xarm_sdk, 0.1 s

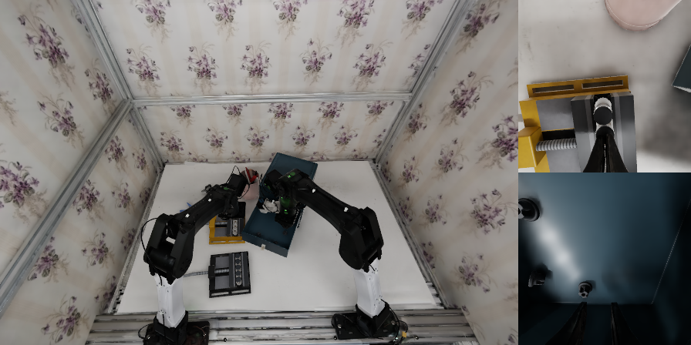R 320 -77 122, -1 -2 -100, 90 -43 0, 24. L 398 124 70, 30 -3 -95, -11 -99 0, 0. Camera -114 34 904, 66 -2 -75, -5 -100 -2
right.set_servo_cartesian([320.3, -77.4, 121.8, 180.0, 1.2, 64.8])
right.set_gripper_position(228)
left.set_servo_cartesian([398.2, 123.5, 70.3, 180.0, -17.5, -6.1])
left.set_gripper_position(0)

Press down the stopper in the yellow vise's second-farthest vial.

right.set_servo_cartesian([316.9, -80.0, 126.4, 179.8, 1.5, 64.4])
right.set_gripper_position(230)
left.set_servo_cartesian([384.0, 129.8, 44.6, 181.3, -12.9, -6.4])
